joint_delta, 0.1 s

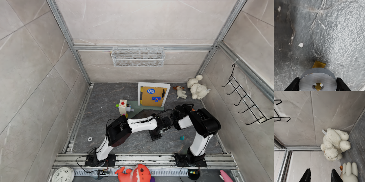R joints 16 106 27 78 75 92, 354 -376 148, 51 -86 0, 0 0 -100, 32. L joints -67 121 90 -59 -1 6, 161 -65 43, 1 -2 -100, -95 -30 -1, 52. Camera -120 63 901, 64 0 -77, 0 -100 0

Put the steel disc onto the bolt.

R500500500500500500499 L501501497504502502459
